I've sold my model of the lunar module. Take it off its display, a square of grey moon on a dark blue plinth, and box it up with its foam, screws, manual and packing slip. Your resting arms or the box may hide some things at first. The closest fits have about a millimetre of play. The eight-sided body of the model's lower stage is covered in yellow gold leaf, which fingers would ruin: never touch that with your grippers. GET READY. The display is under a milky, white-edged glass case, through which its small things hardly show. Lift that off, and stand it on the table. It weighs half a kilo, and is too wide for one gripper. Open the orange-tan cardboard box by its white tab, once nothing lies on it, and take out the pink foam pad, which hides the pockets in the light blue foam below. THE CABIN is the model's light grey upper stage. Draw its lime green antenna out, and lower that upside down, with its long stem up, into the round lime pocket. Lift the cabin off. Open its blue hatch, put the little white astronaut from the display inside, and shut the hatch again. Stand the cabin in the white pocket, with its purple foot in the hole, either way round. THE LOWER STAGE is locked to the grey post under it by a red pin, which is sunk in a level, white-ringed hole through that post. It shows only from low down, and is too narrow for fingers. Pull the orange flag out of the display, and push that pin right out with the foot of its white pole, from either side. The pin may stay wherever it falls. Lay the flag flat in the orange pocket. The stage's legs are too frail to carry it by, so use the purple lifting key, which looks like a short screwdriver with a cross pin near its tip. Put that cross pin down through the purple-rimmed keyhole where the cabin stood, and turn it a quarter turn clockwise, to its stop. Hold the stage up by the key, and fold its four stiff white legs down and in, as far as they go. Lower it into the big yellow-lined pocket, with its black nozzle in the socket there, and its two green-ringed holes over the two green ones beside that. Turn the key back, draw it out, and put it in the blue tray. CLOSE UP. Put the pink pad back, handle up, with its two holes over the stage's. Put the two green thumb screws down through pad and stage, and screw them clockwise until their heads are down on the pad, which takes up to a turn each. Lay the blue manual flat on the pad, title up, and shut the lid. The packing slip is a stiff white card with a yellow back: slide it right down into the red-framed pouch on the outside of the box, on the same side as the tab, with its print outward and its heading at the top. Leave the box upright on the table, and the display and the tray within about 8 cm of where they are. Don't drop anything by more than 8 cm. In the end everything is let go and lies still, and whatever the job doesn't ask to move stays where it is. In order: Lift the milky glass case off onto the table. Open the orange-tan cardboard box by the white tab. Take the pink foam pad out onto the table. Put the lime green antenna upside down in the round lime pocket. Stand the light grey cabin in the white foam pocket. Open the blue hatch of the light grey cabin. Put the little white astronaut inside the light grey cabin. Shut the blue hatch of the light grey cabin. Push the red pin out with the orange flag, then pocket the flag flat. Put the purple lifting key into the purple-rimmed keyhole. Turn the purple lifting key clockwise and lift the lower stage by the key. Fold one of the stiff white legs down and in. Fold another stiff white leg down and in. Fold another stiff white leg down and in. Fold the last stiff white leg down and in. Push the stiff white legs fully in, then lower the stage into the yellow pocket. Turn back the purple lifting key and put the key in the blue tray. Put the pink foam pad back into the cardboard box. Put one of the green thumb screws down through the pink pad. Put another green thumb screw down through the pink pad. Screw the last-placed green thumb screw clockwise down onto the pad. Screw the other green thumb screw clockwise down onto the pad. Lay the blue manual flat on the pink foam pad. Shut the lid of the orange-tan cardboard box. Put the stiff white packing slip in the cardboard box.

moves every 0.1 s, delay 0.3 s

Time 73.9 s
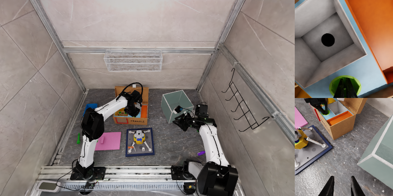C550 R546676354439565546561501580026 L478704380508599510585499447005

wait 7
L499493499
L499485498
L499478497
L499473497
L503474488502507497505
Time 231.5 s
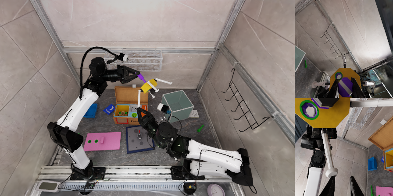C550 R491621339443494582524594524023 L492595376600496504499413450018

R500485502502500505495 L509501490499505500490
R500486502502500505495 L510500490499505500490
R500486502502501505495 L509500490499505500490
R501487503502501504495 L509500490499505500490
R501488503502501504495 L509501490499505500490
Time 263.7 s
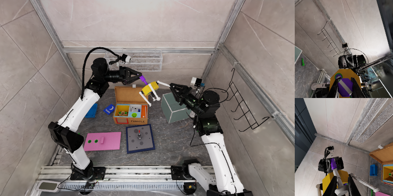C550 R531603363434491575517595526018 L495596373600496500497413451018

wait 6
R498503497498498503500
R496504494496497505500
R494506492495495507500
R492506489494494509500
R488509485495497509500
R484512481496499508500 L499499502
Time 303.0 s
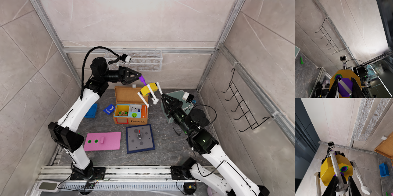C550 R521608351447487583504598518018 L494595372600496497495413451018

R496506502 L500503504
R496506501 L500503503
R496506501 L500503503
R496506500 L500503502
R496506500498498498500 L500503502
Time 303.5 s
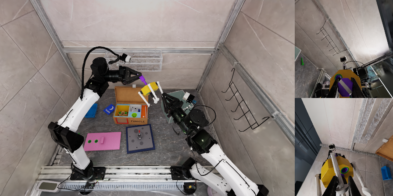C550 R522608352449484585501598519018 L494595373600496498496413451018

R496506500498498498500 L500503502
R496506500498499498500 L500503502
R496506500498499498500 L500503502
R496505500 L500502502
R497505499 L500502501
R497504499 L501501501
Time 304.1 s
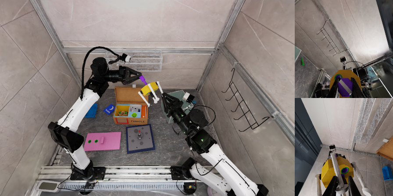C550 R522608352450484585500598518018 L494595373600496499496413451018

R497504499
R497503499
R497503499
R495505497499500499500
R494506494499502499500
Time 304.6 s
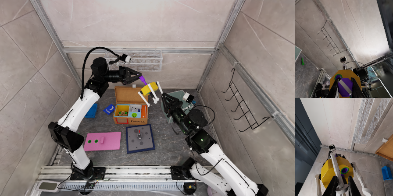C550 R521609352450485585501598518018 L494596373600496499496413451018

R495506495
R496505497
R498504498
R499503499
R499503499
R499503499
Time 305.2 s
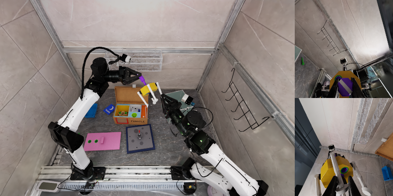C550 R520609351452485586500599517018 L494596373600497499496413451018

R499503499
R499503499
R502499500
R504496503
R506492504
R508488505 L500498499
R509484506 L499497498
R511480505 L499497496
R511479504503501501514 L499497495
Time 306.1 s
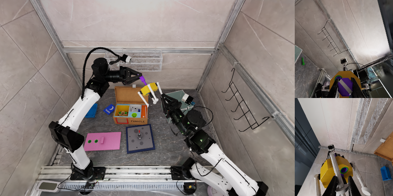C550 R521610352451487586501599516018 L495596374600497500497412452018

R511477502503502502506 L499497493501503500490
R514476499505503504506 L499498493501503500490
R517474497506504505500 L498498493501503500490
R521479491506505505500 L498498494501503500490
R525483486506505505500 L498498494
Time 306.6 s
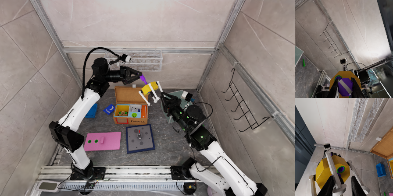C550 R520611354447493585505599512027 L495596375600496502498412452018

R527491483506502502500 L498498494
R530495482507499499500 L498498496
R528498485508494495500 L498498499
R523502485508490491500 L497498502
R513499483509488491500 L498499502
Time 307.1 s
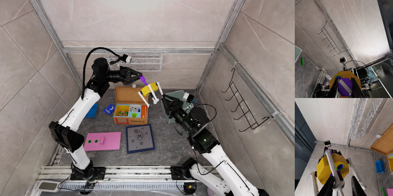C550 R523611351444492582505599513028 L495596373600497498496413452018

R505495477510487493500 L498499501
R501491474511491496500
R502489476511496499500
R505484484511500500500
R508480492511504501500
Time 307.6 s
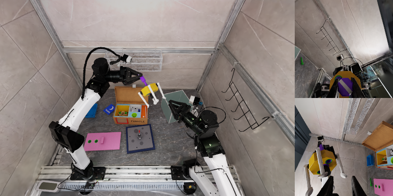C550 R530619347434498575513598514029 L495596373600496498496413451018

R509476496511505501500
R510476498511506502500 L500502502
R510475498511506502500 L500502503
R511475498511506502500 L500502502
R510476498510506502500 L500502502
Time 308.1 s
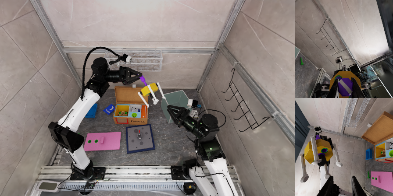C550 R528622343429499571514598515029 L495595372600496498495413451018

R508479499509505502500 L500502502
R506483500507504501500 L500502501
R504488500504503501500 L500502501
R503492500 L500502501
R501495499
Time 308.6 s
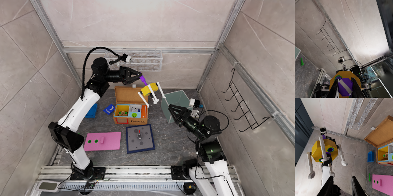C550 R530618342431494572513597521029 L495595373600496498496413451018

hold
hold
hold
hold
R500511499501498493500 L497506505497493503490
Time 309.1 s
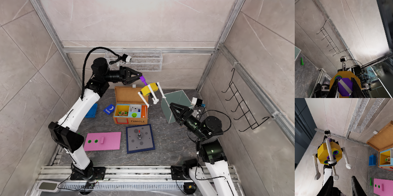C550 R531616342433491574513596524029 L495595373600496499496413451018

R500522498503496486500 L493511510495486505490
R497536498505492477518 L487519514493478510490
R493548499505488471518 L482526516492472513490
R485556507505481467513 L478535518491468518490
R480560515504476466500 L475544521490466522490
R472559528504471468500 L474549522490466526490
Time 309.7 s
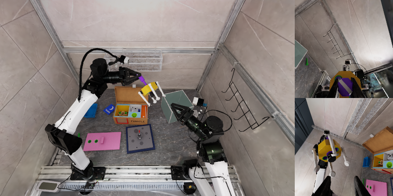C550 R532618342432494573525592531041 L493598375599502512507410456018

R468550532507468470500 L473552523490466528490
R463538534512466475500 L474549520491468530490
R459533532515464478500 L473540517494469530490
R457533530517464481500 L472534517496469530490
R457532528520465483500 L472538521495469531490
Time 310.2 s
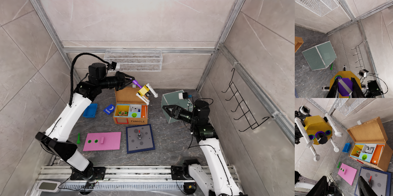C550 R525638355419522554549575544049 L482613383581531550546413480018

R459532526522465485500 L472545521493469532490
R461532523524466486500 L471548520492469533490
R465528522525467489500 L469549515493468533490
R467526521526468491500 L468546512494468533490
R469526519523470493500 L467546509495468533490
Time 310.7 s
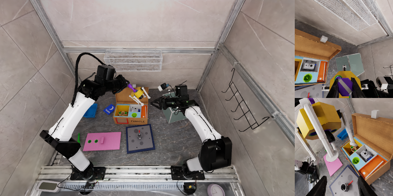C550 R508650373410537525542549577049 L472624388541558571576436509018

R471528517520472495500 L466544508496468533490
R475529510514476496500 L467541505498471532490
R478529506510480498500 L469537503500474531490
R482527501505483499500 L474529501501478528490
R483525500503485500500 L478526500502482526490
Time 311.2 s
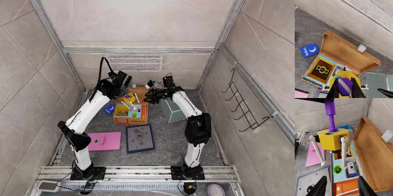C550 R496658388410543509516512598049 L461642392489570570586471543018

R488520495499489500500 L482523499501485523490
R492515490495492501500 L485519499502488522490
R495511487493494501500 L489514498501492517490
R495509488492495502500 L493511498500495514490
R495510488491496502500 L496509497499498511490
